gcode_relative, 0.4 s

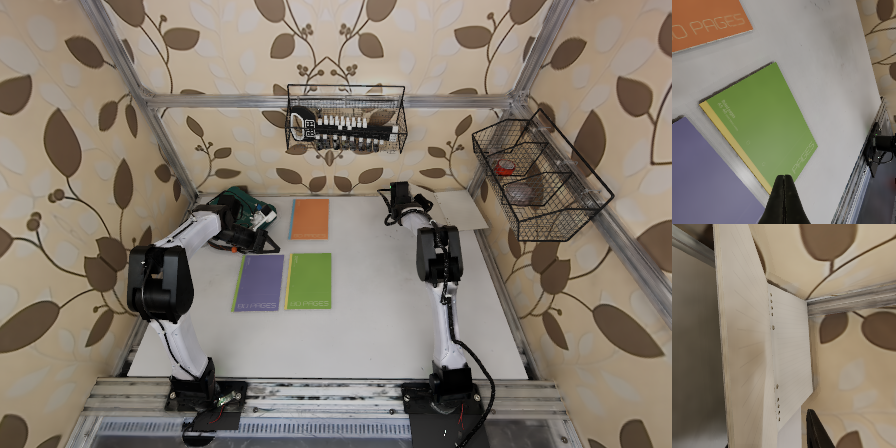R 613 -366 72, 52 -73 -44, 0 -51 86, 34. L 376 156 135, 6 -76 -65, -45 -60 66, 0. Camera -142 -38 884, 64 1 -77, 1 -100 -1

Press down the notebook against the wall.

T1 G91 G1 X0.3 Y-0.2 Z0.0 A-0.2 B0.0 C0.3 S32.5
